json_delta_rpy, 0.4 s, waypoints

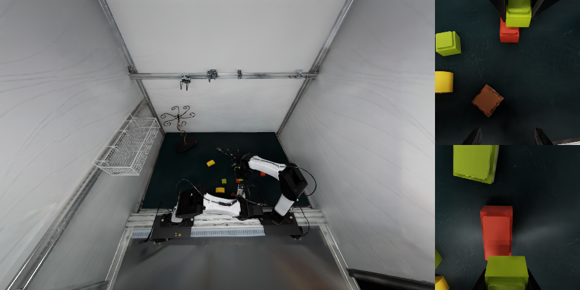R 247 -112 59, 2 2 -100, -16 -99 -2, 31. L 102 -77 72, 61 -10 -78, -16 -99 0, 52. Camera -133 65 886, 64 -1 -77, -2 -100 0

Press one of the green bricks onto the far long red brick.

{"right": {"position": {"x": 6.9, "y": 10.7, "z": -1.4}, "rotation": {"roll": 1.0, "pitch": -1.0, "yaw": -0.5}, "grip": 0.00}, "left": {"position": {"x": 0.3, "y": 0.0, "z": 0.2}, "grip": 0.57}}
